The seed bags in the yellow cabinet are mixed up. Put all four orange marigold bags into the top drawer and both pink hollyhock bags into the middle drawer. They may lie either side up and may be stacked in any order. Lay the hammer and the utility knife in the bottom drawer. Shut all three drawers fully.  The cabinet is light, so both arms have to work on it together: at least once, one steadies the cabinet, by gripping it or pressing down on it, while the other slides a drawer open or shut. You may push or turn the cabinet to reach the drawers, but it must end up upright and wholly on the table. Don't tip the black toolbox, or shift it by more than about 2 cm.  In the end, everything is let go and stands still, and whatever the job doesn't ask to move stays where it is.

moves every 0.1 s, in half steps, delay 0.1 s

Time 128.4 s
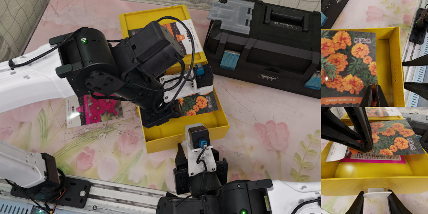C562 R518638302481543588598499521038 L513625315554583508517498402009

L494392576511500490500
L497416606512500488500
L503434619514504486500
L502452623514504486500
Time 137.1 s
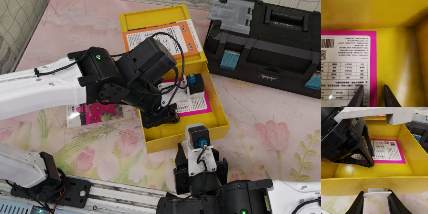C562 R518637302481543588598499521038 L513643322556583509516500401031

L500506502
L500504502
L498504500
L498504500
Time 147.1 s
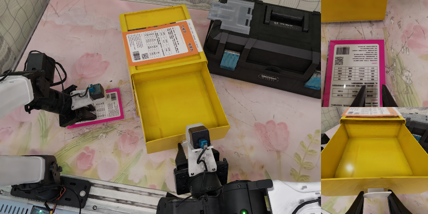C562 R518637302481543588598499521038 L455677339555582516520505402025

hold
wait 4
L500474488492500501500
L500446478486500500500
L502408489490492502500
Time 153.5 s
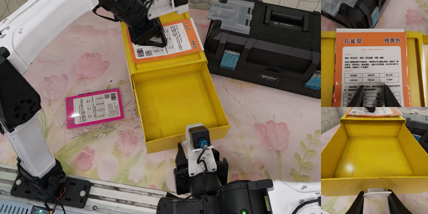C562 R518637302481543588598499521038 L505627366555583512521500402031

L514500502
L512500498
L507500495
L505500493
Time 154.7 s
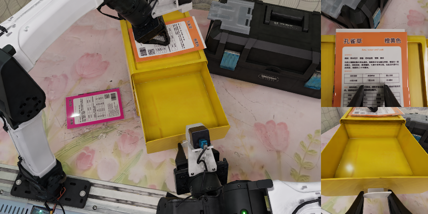C562 R518637302481543588598499521038 L507626367554584512522500402031

L464378429503502491500
L457384420504502489500
L457382420510502486500
L470400440510502486500
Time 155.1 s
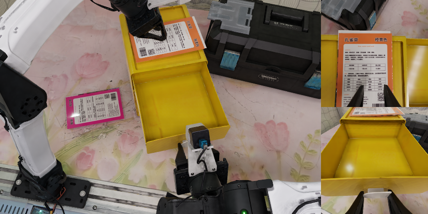C562 R518637302481543588598499521038 L504616362553584511522499402031

L481424457508502489500
L489448469504502489500
L492460475505504491500
L494460477504504489500
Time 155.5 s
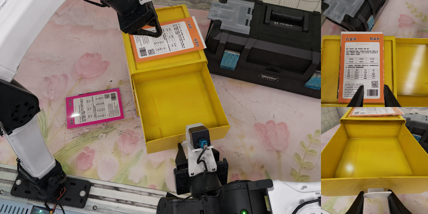C562 R518637302481543588598499521038 L501610358554583513522501403031

L494460477504504489500
L494460477504504489500
L497464480505504491500
L500474488503502493500
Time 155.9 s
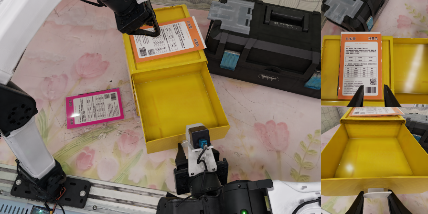C562 R518637302481543588598499521038 L501608357555582514522502403031

L503492495
L504504499
L504508501
L502508502
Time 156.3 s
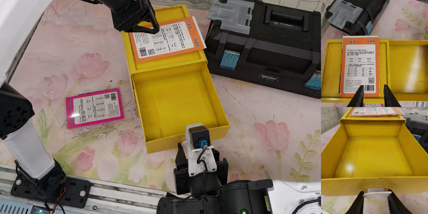C562 R518637302481543588598499521038 L500604355558580515521503402031

L502508502
L502508502
L503508504
L501508504
L501508504
L501508504
L501508504
L501508504
L501506504
L501504504
hold
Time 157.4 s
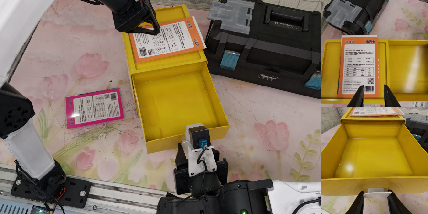C562 R518637302481543588598499521038 L501605355558580514521502402031

hold
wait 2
L516520510502498500500
L533542517504494499500
L543562515502494500500
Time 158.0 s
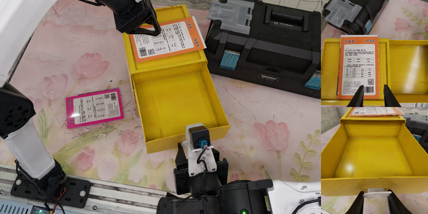C562 R518637302481543588598499521038 L501606356557581514521502402031

L545558513504496499500
L532534513507496495500
L522518513511498494500
L516514512511498494500
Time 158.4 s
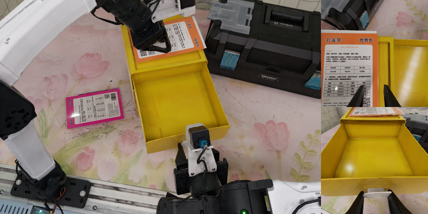C562 R518637302481543588598499521038 L507621356554584510522497403031

L514510510511498494500
L511510504509498494500
L508510501507500495500
L506504499508500497500
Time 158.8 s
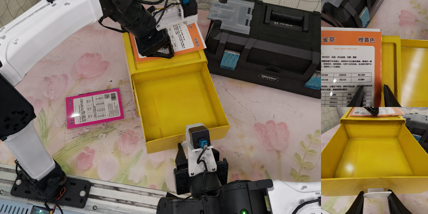C562 R518637302481543588598499521038 L509627357554584510523497403031

L504502497
L504502497
hold
L499502496
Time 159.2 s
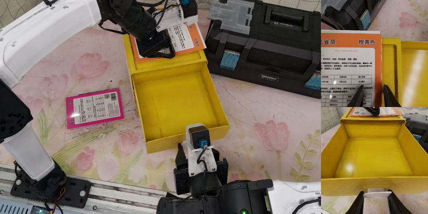C562 R518637302481543588598499521038 L510627357556582512523499403031

L497502496
L497500496
L497500496
L497500496
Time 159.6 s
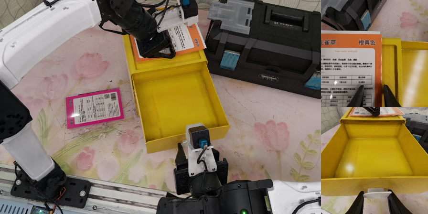C562 R518637302481543588598499521038 L510627357555582513523500403031

L497500496
L497500496
L497500496
L497500496
L497500496
L497500496
L497500496
L497500496
L497502496
L497502496
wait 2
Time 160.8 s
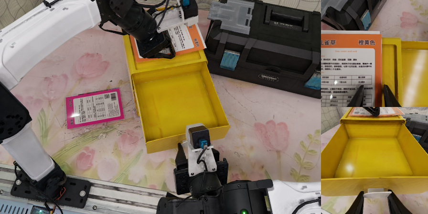C562 R518637302481543588598499521038 L510627357555582514523501403031

hold
L500500498498500500495
L500500498500500500495
L500500500500500500493
L502500500500500500493
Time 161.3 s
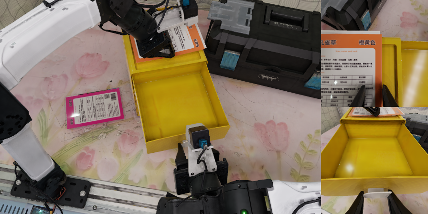C562 R518637302481543588598499521038 L510627357555582514523501403027

L502500500500500500493
L500500500500500500493
L500500502500500500493
L499500504500498500493
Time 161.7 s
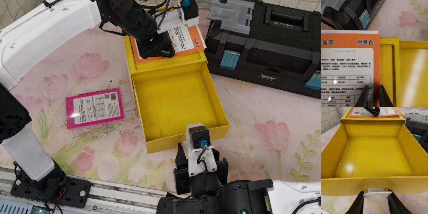C562 R518637302481543588598499521038 L510627356555582513522500403016

L499500506500498500494
L499500506500498500495
L499498506500498500495
L501498504502500500495
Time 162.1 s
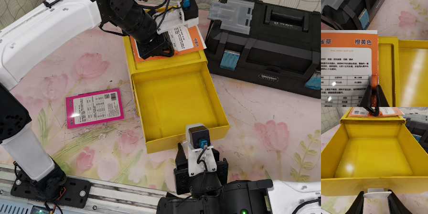C562 R518637302481543588598499521038 L510627356555583512522500403009

L501498504502500500495
L501498504502500500506
L501498506
L503498504
